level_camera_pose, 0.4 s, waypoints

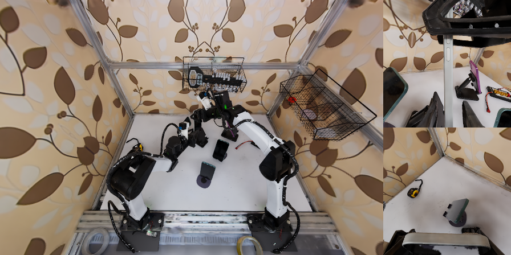R 26 534 535, -74 52 43, 63 30 72, 70. L 19 609 475, 60 2 80, 76 -30 -57, 27. Camera 798, 0 77 64, 100 0 0
R506634384426552543563530572070 L505652369560502580576470443027

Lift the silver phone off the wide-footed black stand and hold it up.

R506634384426552543563531572056 L504651369560500580576471442000
